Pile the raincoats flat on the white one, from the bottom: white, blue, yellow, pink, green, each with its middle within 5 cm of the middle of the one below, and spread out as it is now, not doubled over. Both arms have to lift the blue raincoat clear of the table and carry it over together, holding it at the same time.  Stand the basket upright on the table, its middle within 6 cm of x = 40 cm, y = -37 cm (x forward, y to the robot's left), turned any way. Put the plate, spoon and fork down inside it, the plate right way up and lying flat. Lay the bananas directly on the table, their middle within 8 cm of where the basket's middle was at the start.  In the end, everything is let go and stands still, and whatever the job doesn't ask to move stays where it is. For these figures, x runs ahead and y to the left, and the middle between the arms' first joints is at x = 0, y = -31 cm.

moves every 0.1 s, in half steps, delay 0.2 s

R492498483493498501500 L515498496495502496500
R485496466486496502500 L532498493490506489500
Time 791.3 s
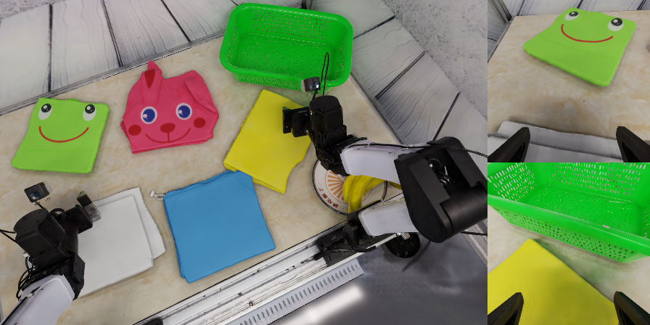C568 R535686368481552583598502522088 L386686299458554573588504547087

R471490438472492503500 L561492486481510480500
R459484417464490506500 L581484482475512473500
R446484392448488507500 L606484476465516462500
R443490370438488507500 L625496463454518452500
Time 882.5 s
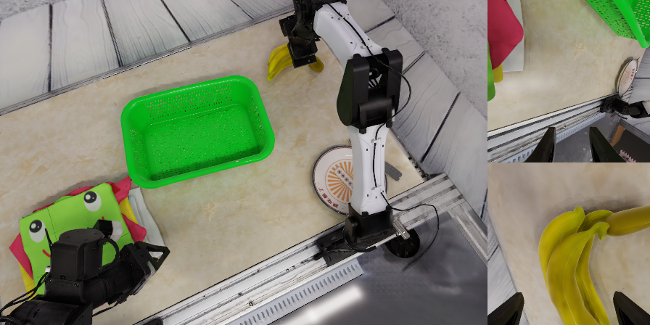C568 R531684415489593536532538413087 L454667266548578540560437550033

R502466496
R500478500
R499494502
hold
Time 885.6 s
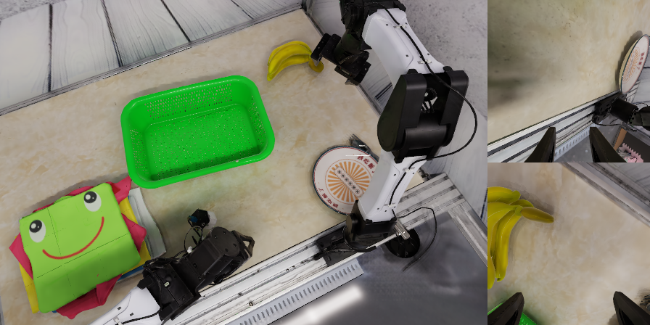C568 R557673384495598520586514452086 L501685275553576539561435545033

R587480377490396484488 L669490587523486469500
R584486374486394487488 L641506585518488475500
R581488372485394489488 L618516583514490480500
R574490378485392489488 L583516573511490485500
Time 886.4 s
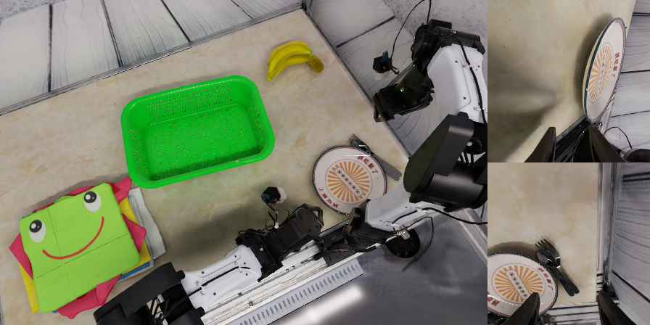C568 R587671350501600505592497539053 L541694294560562550549422539033

R529518432495460502500 L507488519505494494500
R513508462499470502500 L505490518503496495500
R502502481502480501500 L508490517503496495500
R495494491504488502500 L506492516503496495500
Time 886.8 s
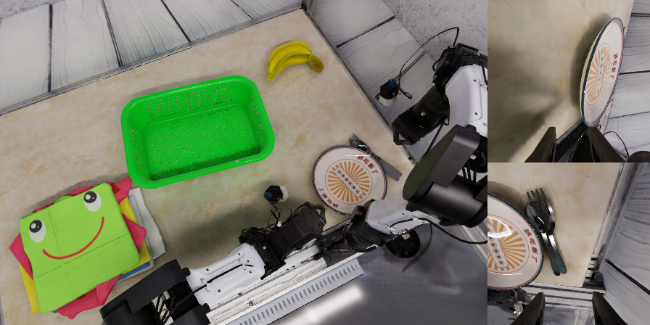C568 R596675337502600498582500558045 L542694295560561551548421539033

R493494490504492502500 L503496512
R492494488503496503500 L498502508
R491494487 L498504504
R492494490
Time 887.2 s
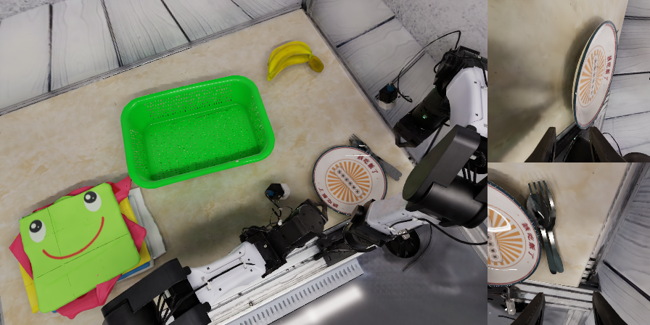C568 R596675337502600499578499563045 L543692297561559552545419538033

R493496492
R492500494
R491502496
R493502497
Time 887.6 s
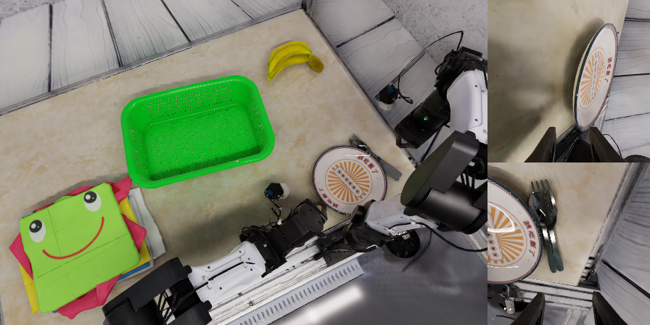C568 R596674336503600500577498564045 L543693297561559553545419539033

R496500498
hold
hold
hold
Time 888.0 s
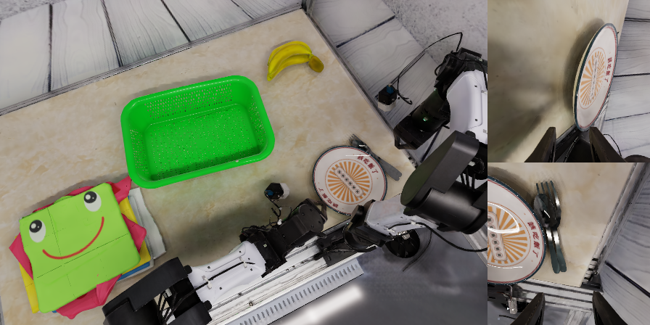C568 R595675336501600500577500564045 L543693297561559553545419539033

hold
L509506509
L518512517
L525520522
L523528522
L521530521
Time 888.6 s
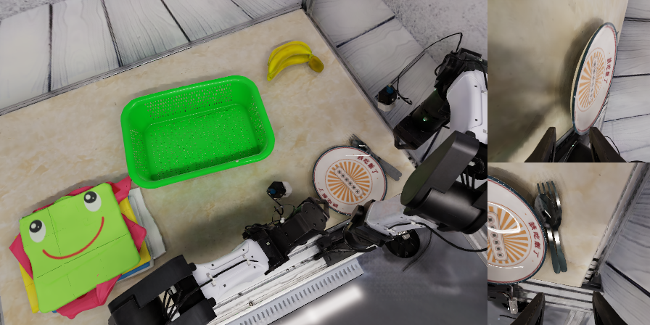C568 R595675336501600500577500564045 L545694299561559553544419538033

L523528522
L516516514
L506510505
L499510497498502504489
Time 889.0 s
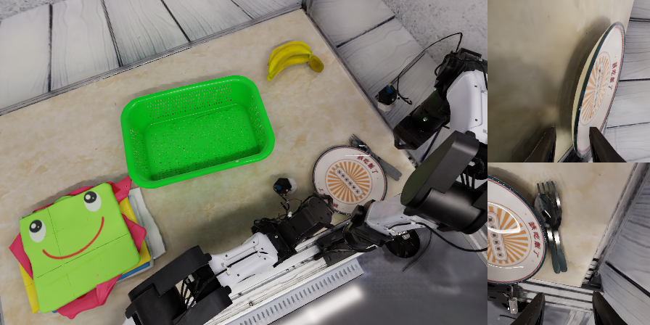C568 R595675336501600500577500564045 L549698303561559553544419539033

L499512497498502504489
L499512497498502504483
L499510497498502504489
L501508498498502504484
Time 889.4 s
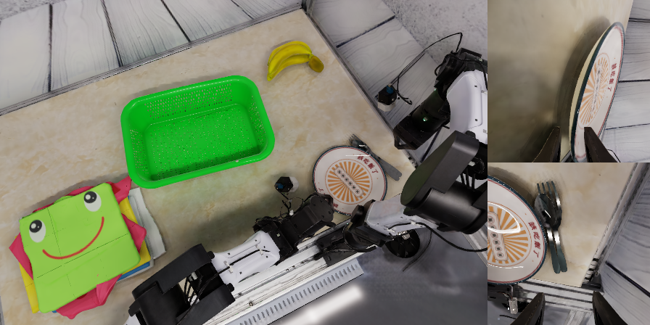C568 R595675336501600500577500564045 L550698304561558554544419539019

L501508498499502502489
L499510497
L497512497
L493494501
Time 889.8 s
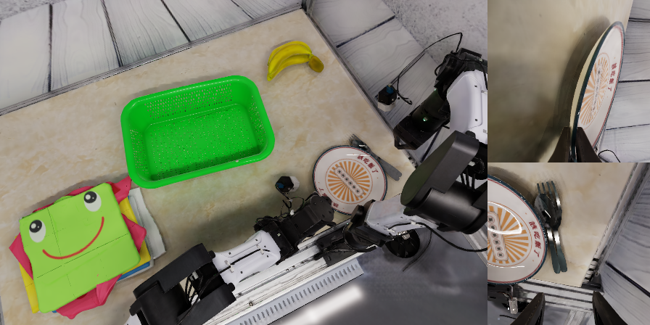C568 R595675336501600500577500564045 L550698304561558554544419538004

L489478506
L474458519
L460438530
L452428537
L451420539
L473424525
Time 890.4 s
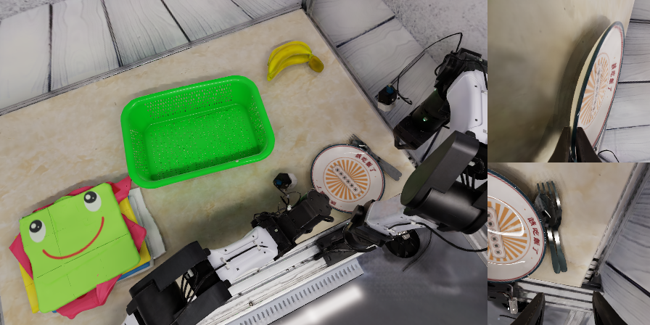C568 R595675335501600500577500564045 L548697306560560552545420540004

L493430510507504494497
L509432500508506493497
L514434498509508491497
L515434496509508491497
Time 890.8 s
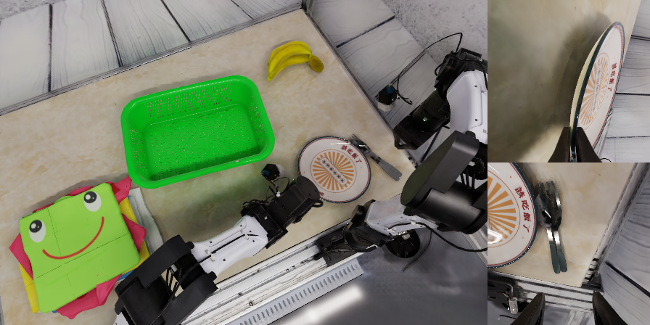C568 R595675335501600500577500564045 L541696311557564552547423543004

L515434496509508491497
L514436498509506491497
L515440505509504489497
L517444510512502488497
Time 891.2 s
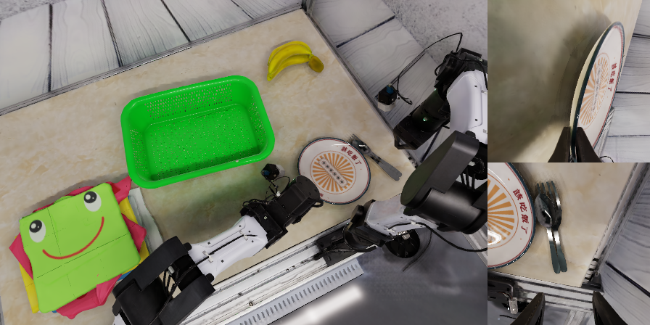C568 R595675335501600500577500564045 L540695310556566550549425543004

L517452515513500486497
L516460514510500487497
L514470513509498489497
L511480509506500492497
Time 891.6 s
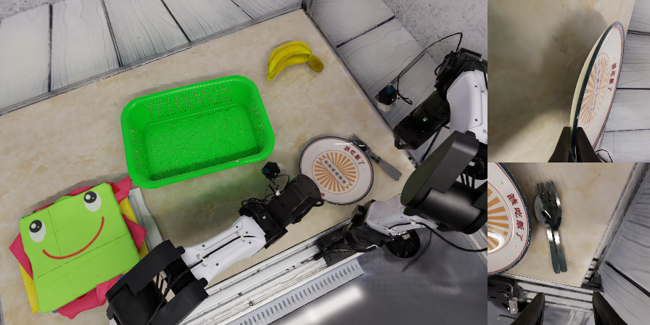C568 R595675336501600500577500564045 L541691309558564550549423542004

L507486508504500495497
L505490504
L503494503
L502496501
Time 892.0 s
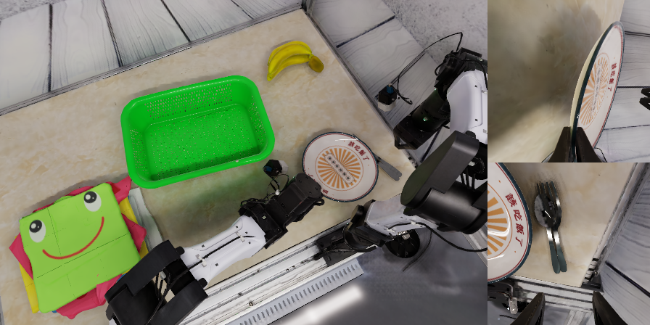C568 R595674336501600500577500564045 L542689310560561552546421539004

hold
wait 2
L494478504
L489458504
L477426507
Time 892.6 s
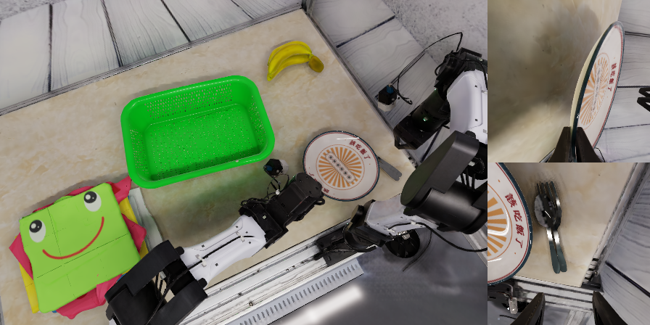C568 R595674336501600500577500564045 L543688311560560552546420539004

L468406507
L444414516
L425438520496502505497
L396482525491504509497
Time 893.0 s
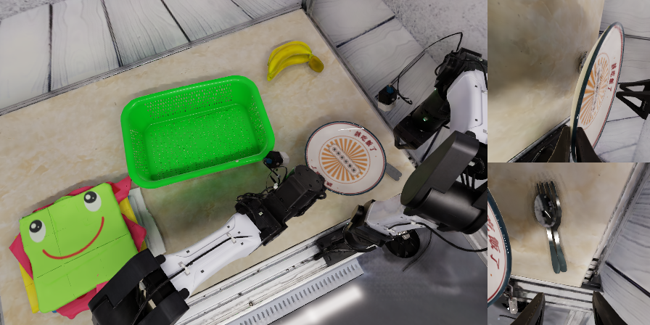C568 R595674336501600500577500564045 L541674312562557554543418536004

L376520526488508512497
L359550523484512515497
L354566516482516516497
L360564513483520514497
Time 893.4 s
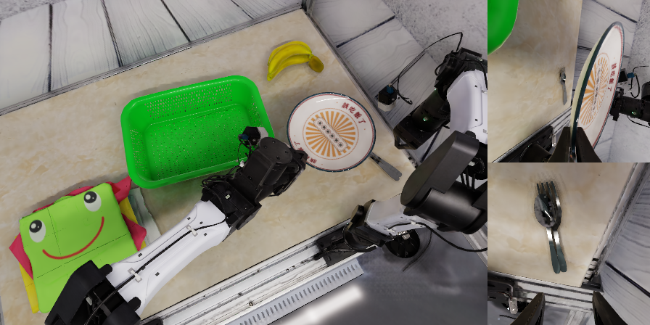C568 R595674336501600500577500564045 L526660320564552557540415533004

L370554506485524509497
L377544503487526505497
L378538501488528503497
L381540500486528502497
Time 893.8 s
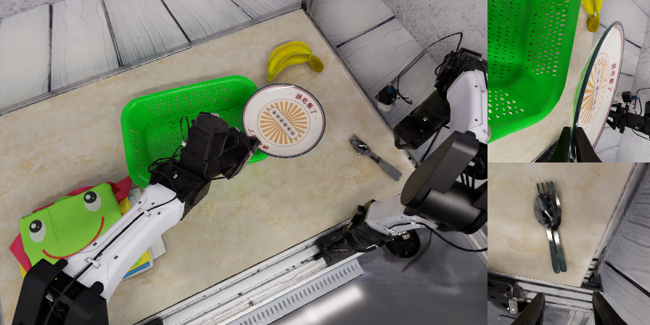C568 R595674336501600500577500564045 L500663330561556556544417534004

L382540498484528501497
L390538500483530499497
L399536504484530497497
L421562499476530500497
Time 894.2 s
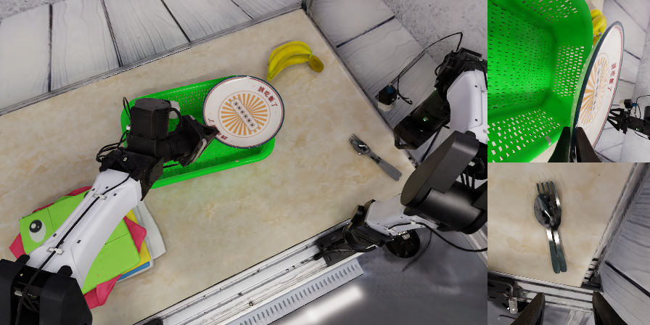C568 R595674336501600500577500564045 L476662336562557554548418532004

L440596486465528504497
L470636469451524515497
L491658456443518522497
L506664450443514522497
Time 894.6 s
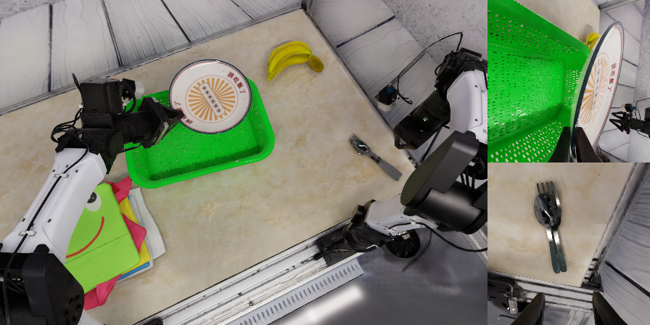C568 R595674336501600500577500564045 L458660344561559554555420526004

L506662450449510520497
L506654452456508510497
L505644456463506503497
L507632457466504498497
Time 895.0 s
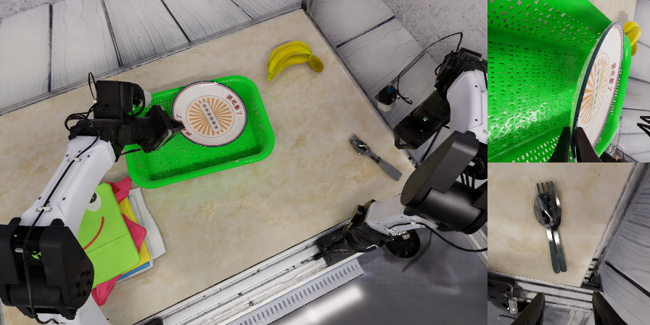C568 R595674336501600500577500564045 L456675344554572544566432532004

L507632455467502496497
L508634453465502495497
L508632453468502494497
L508614453468502494497
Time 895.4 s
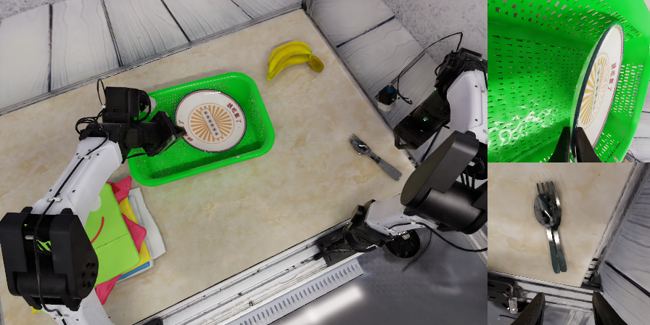C568 R595674336501600500577500564045 L456683344552574542568434532004

L509598451468502494497
L509584451468502492525
L510580450468502492525
L510584445466502493518
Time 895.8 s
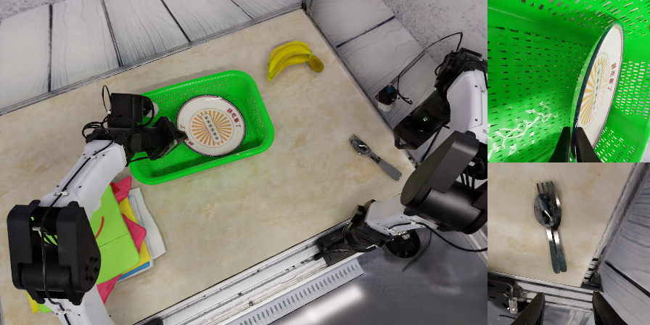C568 R595674336501600500577500564045 L456688345551575542569435532007

L510590436459502492500
L507590437460502495500
L506580443462500496500
L504552453470500497500
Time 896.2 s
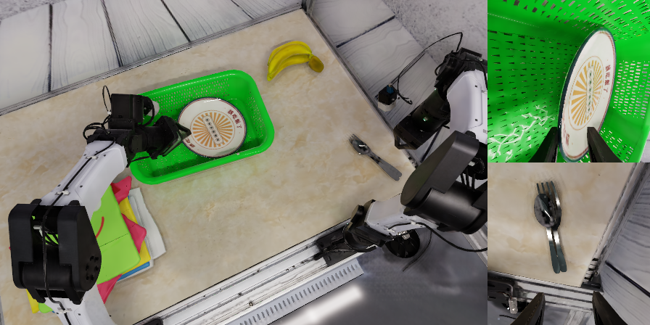C568 R595674336501600500577500564045 L457690345553574542568433531028

L501522470481500498500
L498510479488498501500
L496510485490498502500
L496508489495498502500
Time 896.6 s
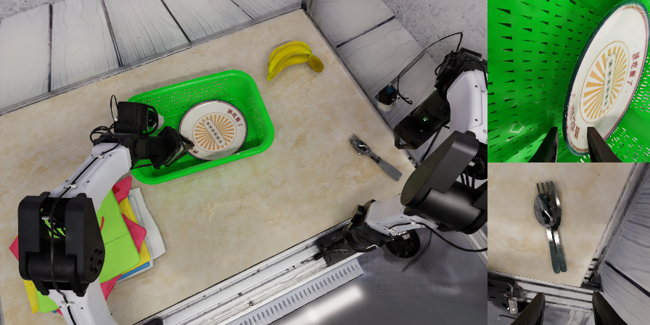C568 R595674336501600500577500564045 L458697340555576533566435538028

L496506494
L496504498
hold
L497498503
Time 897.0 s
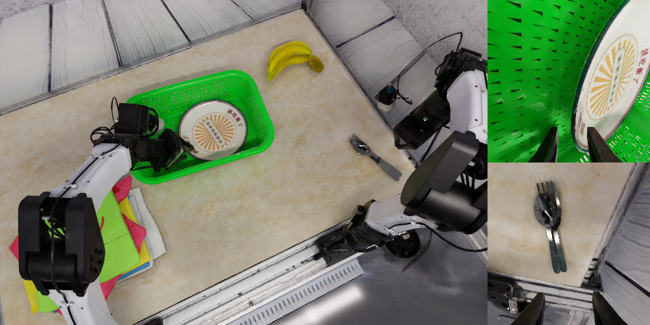C568 R595674336501600500577500564045 L458698338555577531566437540028

L497498503
L497498503
hold
hold
hold
